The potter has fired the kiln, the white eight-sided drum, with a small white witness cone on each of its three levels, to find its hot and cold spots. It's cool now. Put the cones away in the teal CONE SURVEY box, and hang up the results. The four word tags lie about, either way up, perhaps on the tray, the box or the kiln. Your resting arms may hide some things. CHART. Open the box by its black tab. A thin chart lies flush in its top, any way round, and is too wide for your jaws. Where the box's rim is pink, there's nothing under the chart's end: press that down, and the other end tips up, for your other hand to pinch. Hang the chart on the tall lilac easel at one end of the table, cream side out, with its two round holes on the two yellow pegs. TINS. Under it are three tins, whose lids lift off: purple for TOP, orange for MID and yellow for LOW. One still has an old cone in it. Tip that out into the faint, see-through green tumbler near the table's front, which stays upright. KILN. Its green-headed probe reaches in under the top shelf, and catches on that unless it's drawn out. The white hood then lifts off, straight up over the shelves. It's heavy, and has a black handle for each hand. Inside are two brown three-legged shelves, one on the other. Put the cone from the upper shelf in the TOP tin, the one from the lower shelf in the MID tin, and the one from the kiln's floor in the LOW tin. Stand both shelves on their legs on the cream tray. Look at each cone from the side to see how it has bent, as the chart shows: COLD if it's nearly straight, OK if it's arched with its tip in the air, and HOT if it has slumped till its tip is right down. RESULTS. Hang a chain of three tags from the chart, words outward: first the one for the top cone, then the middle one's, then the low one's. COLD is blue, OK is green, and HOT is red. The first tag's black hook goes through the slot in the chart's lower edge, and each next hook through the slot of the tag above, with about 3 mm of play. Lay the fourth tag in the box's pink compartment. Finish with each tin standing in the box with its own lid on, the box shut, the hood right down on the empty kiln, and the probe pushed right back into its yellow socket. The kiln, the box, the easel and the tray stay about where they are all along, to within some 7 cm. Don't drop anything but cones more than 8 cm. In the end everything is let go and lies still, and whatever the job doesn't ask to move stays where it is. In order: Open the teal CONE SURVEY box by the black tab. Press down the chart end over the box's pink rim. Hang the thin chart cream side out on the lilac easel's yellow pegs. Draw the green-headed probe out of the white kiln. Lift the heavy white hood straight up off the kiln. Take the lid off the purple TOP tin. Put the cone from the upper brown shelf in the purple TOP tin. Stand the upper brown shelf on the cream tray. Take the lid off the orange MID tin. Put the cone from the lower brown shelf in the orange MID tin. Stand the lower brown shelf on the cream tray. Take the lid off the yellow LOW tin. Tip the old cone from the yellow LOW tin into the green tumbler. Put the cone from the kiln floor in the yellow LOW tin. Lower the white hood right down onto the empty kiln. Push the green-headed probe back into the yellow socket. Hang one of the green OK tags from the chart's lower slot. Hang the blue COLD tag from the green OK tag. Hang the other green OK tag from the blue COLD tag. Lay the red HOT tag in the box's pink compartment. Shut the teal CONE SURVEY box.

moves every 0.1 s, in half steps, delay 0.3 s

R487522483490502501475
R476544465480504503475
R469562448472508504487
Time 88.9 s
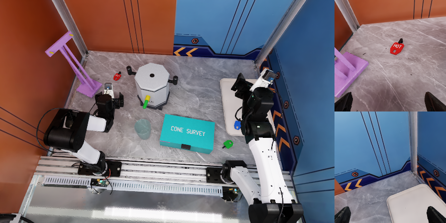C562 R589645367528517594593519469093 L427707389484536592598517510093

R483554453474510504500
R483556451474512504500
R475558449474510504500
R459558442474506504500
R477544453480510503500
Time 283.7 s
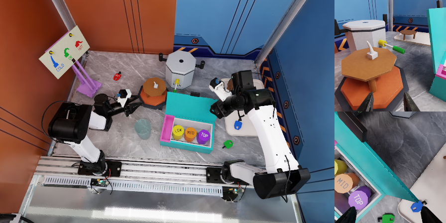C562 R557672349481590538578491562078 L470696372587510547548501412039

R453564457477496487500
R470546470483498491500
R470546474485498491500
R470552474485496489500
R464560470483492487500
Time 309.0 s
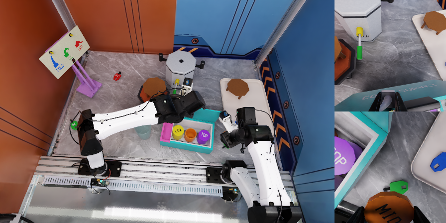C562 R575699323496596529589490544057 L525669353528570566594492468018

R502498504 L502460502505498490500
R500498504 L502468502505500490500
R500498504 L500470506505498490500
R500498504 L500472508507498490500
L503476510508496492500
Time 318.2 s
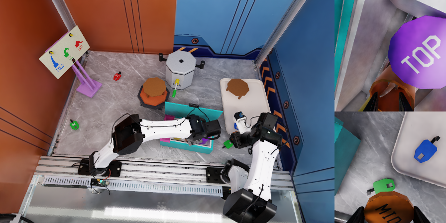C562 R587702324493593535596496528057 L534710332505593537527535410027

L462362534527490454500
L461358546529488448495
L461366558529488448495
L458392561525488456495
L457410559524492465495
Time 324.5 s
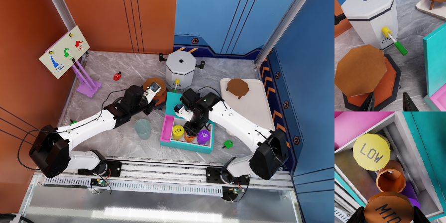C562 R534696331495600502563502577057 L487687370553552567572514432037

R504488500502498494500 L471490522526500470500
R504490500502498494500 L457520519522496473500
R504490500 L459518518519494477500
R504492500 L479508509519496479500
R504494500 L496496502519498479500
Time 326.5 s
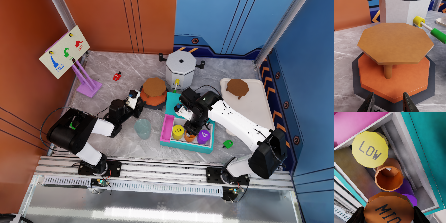C562 R534695332498600502563500578057 L472706377554532578582499443037

L500490498506500498500
L500490500
hold
hold
hold
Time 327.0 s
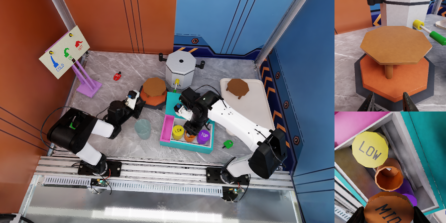C562 R534695332498600502563500578057 L471704376554529579582499443037

hold
R494516504502500504500
R489534511504500506500
R492550508504500504500
R496556502
R498544502
R498536500
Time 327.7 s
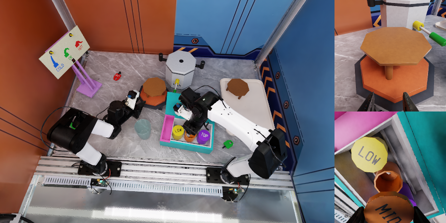C562 R533698333496600505563499578057 L471704376554529579582499443037

R500532498
R504530494
R506528492498500498500
R504526494
R506526492
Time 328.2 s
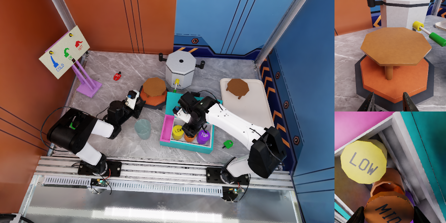C562 R533704333495600505563499578057 L471704376555528579582499443037

R507528490496500496500 L500504500
R507524488
R505518490
R505514490
R505512490
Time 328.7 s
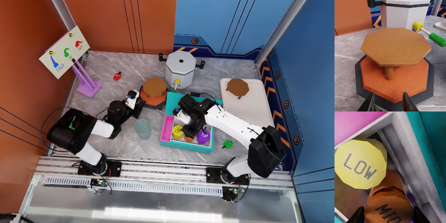C562 R533707333495600505563499578057 L471704376554528579582499443037

R507512490
R507512490
R506510492
R502506496
R500502498
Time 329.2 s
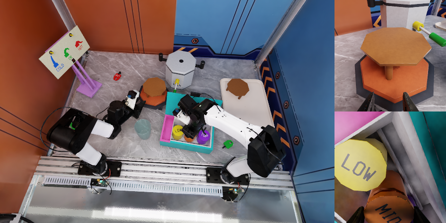C562 R533708333496600504563499578057 L471704376554528579582499443037

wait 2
R500504500
R500508502
R500510502
R500512502
R502510500
R502510500
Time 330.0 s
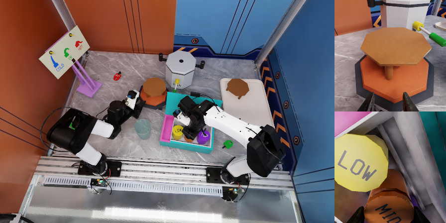C562 R534710332497600503563500578057 L471704376554528579582499443037

R502506500
R502506500
R502506500
R502506500
R502506500
R502506500
R502506500
R502506500
R502506500
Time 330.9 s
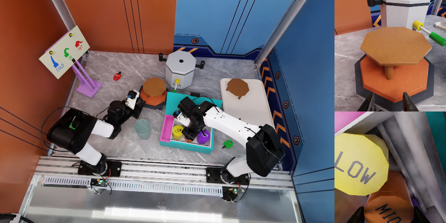C562 R534711332496600504563500578057 L471704376554529579582499443037

R502506500
R502506500
R502506500
R502506500
R502506500498500500520
R502506500498500500520
R502502502500500500512
R498496504
R498494502
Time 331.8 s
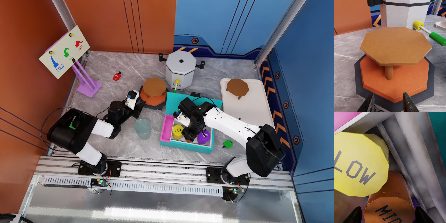C562 R534712331497600503563500578076 L471704376554529579582499443037

R500494502
R500494502
R500494502
R498494500
R498494500
R498494500
R500494502
R498494502
R498494502
R496496502
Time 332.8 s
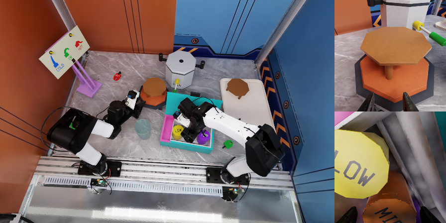C562 R534712331497600503563500578076 L471704376554529579582499443037

R498496504
R498496502
hold
hold
hold
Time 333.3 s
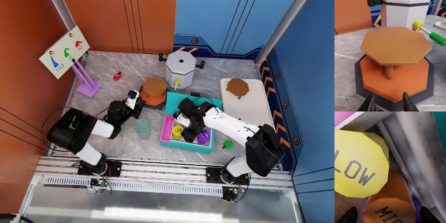C562 R534712332497600503563500578076 L471704376554529579582499443037

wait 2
L507502512
L513504521
L522504531
L524496537
L520490527508500498500
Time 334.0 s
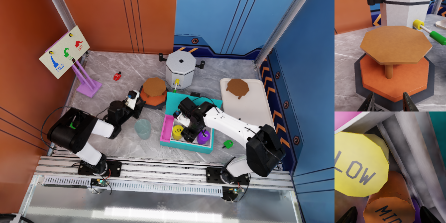C562 R534712332496600504563500578076 L471706377554531578582499443037

L511484517508500498500
L505480510508500498500
L509478515508500498500
L513478523508500498500
L518480527506500498500
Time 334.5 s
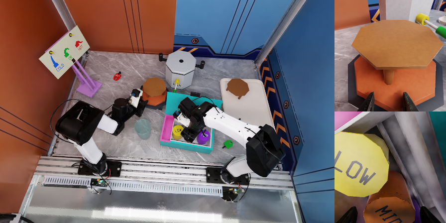C562 R534712332496600504563500578076 L474709380554532578582499443037

L517486523
L513492517
L511496515
L513498517
L513496517
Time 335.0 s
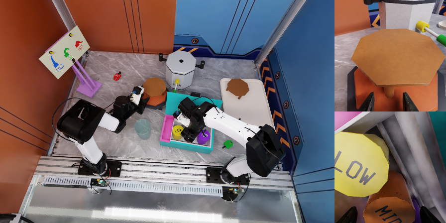C562 R534712332496600504563500578076 L476706384555529578582500443037

L511498511
L506498506
L504500504
L504500504
L504498504
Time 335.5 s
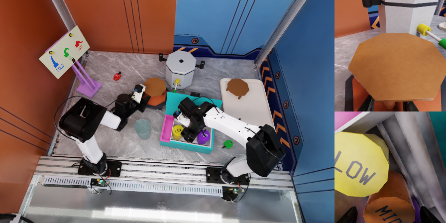C562 R534712332496600504563500578076 L478706386555529578582500443037

L504498504
L502498504
hold
hold
hold
hold
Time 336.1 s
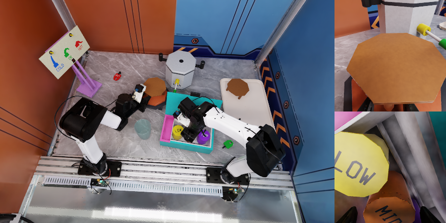C562 R534712332496600504563500578076 L478706386555529578582500443037

hold
L500498500502500498463
L500498500502500498463
L500498500502500498483
L500498500502500500488
L500498500502500500488
L500498500502500500488
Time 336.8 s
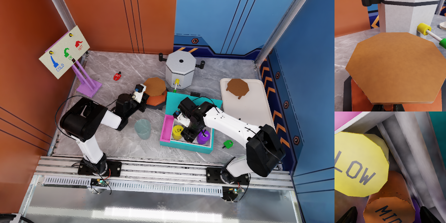C562 R534712332496600504563500578076 L478707386555529578582500443013

hold
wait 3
R506472496498500498500 L498484494494500502490
R509444489494500496500 L495470490488500505490
R512416499506504504500 L495444490490500505490
R516404505517506513500 L498422496494500502490
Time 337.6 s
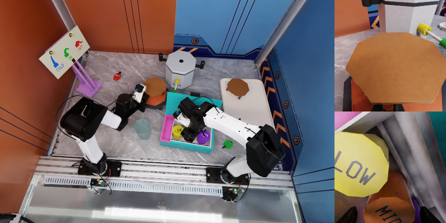C562 R534711332497600503563500578076 L478707386555529578582500443013

R537402508525512519500 L510410501496506500490
R549404515531514522500 L520408503496510500490
R553408519533514524495 L553408509496528500490
R553412521536512526495 L583406513496544500490
R545424521531510522494 L597420516496548500490
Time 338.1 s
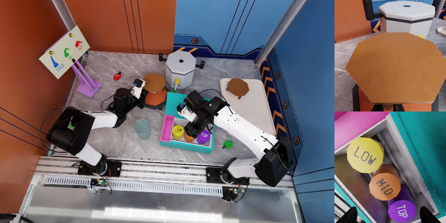C562 R539691334486597519568496573075 L479691387555532577581499442013

R535434522529506520494 L595442512496546502490
R527440522527504520494 L587470507492542504490
R515456519521500517494 L562486496492532506490
R512450525525500519494 L562476500496530504490
R510444533529500520494 L568462502500532502490
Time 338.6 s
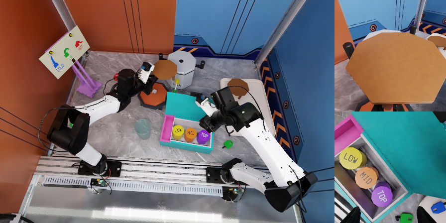C562 R549678337478590537576492565066 L494677394570530564568498427013

R517436543533504522494 L581452509500534500490
R517430553539506524494 L586454505500534500490
R518430561541506524494 L588460497500534500490
R516434563541504524494 L584466493500534500490
R518440569541504524494 L585472489498534502490
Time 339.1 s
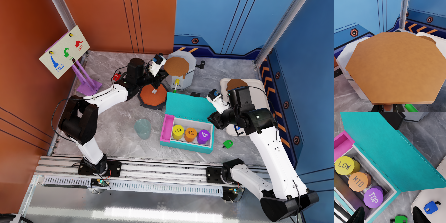C562 R556670341473581552582492557055 L509671398580531551554498416013

R520444573543502521494 L587474485498534502490
R523448577543502521494 L587474483498534502490
R527460577539502522494 L589478477498534500490
R531464578539504522494 L589480475498532500490
R533468578537504520495 L589482473498532500490
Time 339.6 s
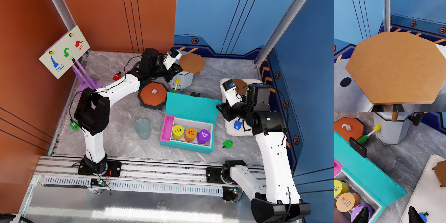C562 R563662351470568567588492547045 L525668400587531537540498408013

R522472565533502516500 L569484474498526500490
R518474559529500516500 L559484474500524500490
R513482553527500514500 L549484475500520500490
R515488549523502515500 L549480479502520500490
R513492543521502513500 L541482482502518498490
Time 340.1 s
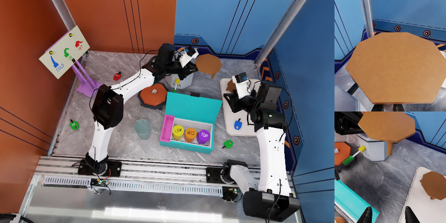C562 R571660362469553579592495540039 L543667398592531523525497403013

R510488537519500511500 L537484480502516500490
R510486531519500509500 L529486478500516500490
R508488528517500509500 L523484481502514500490
R505490524514500507500 L519484483502512498490
R503492522512498507500 L515484483502512498490
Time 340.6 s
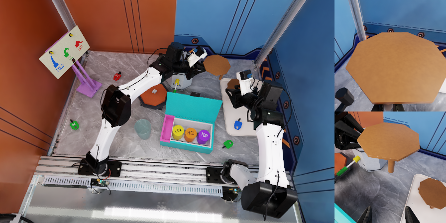C562 R574661368468547582593498537039 L551666397594530517519498402013

R505492522512498505500 L515484483500512498490
R505496522512500505500 L517484483502512500490
R505496518510500505500 L513484483502510500490
R503494516510498505500 L509484481500510500490
R501492512510498503500 L503486482500508500490
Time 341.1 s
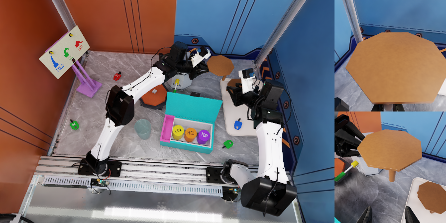C562 R575661370468544584593500536039 L554666397594529515516498401013

R499492512510498503500 L501486486500508498490
R499494510510498501500 L501486486500508498490
R499494510508498502500 L501486486500508498490
R498492508508498502500 L501486488502506500490
R500490506506498502500 L500488492
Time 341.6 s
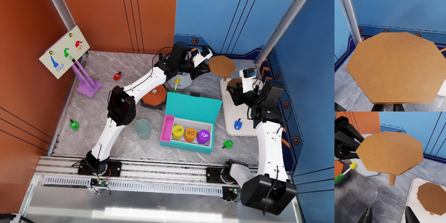C562 R575661371468543584594501535039 L555665396595530514515498401013

R500494504 L500492494
L500496496
L500496498
L500496500
L500494500
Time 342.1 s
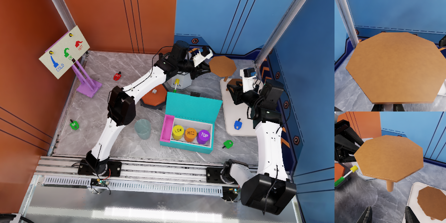C562 R575660372466539585593500537039 L555664395595530511512499401013

L500494500
L500496500
L500496500
L498496502
L498496502
L498496502
R502508506506502500500 L498496502
R503514512512504501500 L500496502
R498518528510506501500 L498496502
R494504540512506499500 L498496502
R497490544512506497500 L500496502
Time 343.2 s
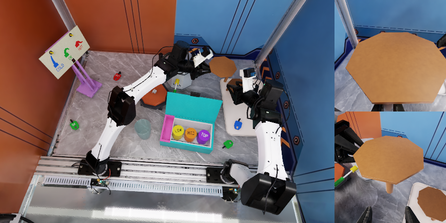C562 R575663372466540585593501536039 L555664395595530511512499401013

R494492540510504497500
R494492532508504498500
R492492529506504498500
R492490527506502498500
R495488522506502498500
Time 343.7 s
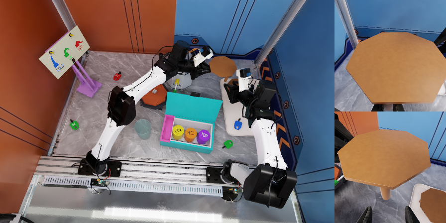C562 R574667378467538586594502535039 L556664395595529511512499401013

R495486522506502498500
R493482522508502498500
R491480525508502496500
R495476520510502495500
R499472516510502495500
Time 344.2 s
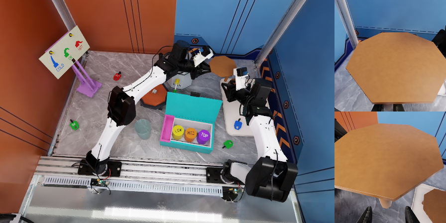C562 R572670381466540585593503535039 L556664395595529511512499401013

R501466514510502497500
R501466512510502497500
R501466512510502497500
R501466512510502497500
R499470512510502497500
